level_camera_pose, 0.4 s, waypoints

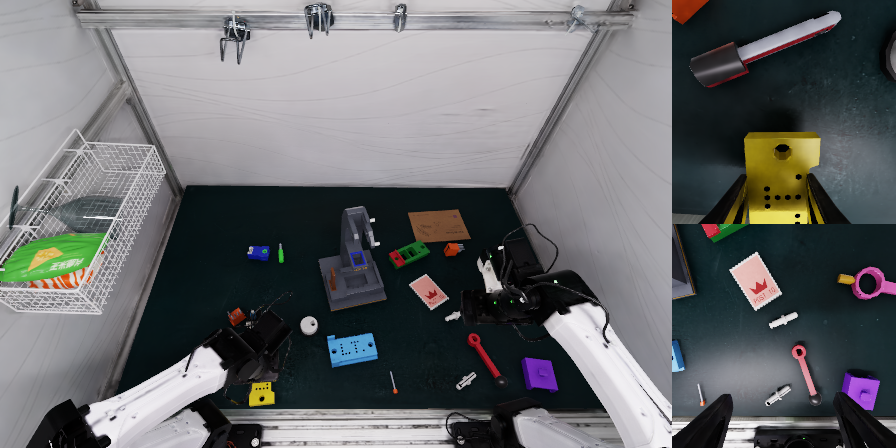R 322 698 339, 0 94 34, 100 0 2, 80. L -166 835 265, -2 97 26, 100 0 8, 46. Camera 877, 1 77 64, 100 -1 0
R581674335500594534600500502080 L458709316498597526600500508046

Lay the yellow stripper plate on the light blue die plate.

R573676332471591530588513545080 L471698321507598520593501464034
